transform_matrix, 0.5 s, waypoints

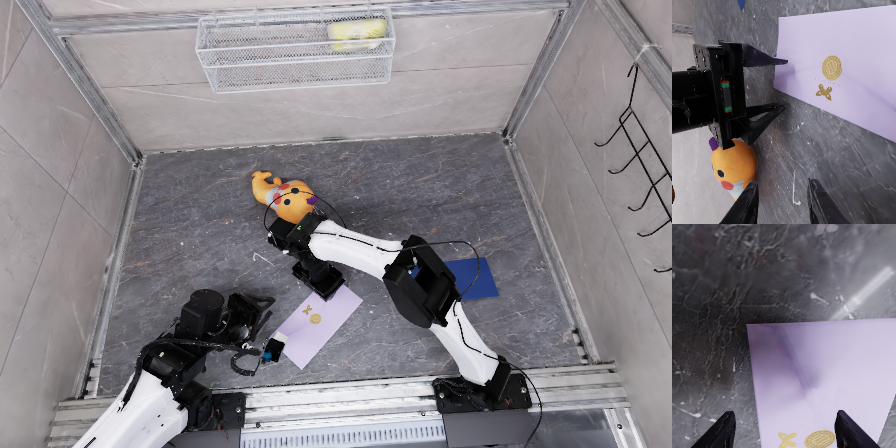R 258 30 37, -6 -6 -100, -70 -71 8, 62. L 186 145 119, 53 -62 -59, -51 33 -80, 29. Camera -116 1 958, 51 -2 -86, -6 -100 -2
right matrix: 0.708 -0.704 -0.057 0.258 -0.706 -0.706 -0.057 0.030 0.000 0.080 -0.997 0.037; gripper: 0.062
left matrix: -0.683 -0.507 0.526 0.186 -0.717 0.326 -0.616 0.145 0.141 -0.798 -0.587 0.119; gripper: 0.029

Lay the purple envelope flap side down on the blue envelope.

right matrix: 0.720 -0.691 -0.058 0.260 -0.694 -0.718 -0.052 0.030 -0.006 0.078 -0.997 0.012
left matrix: -0.683 -0.506 0.526 0.186 -0.716 0.328 -0.616 0.145 0.140 -0.798 -0.587 0.119; gripper: 0.030
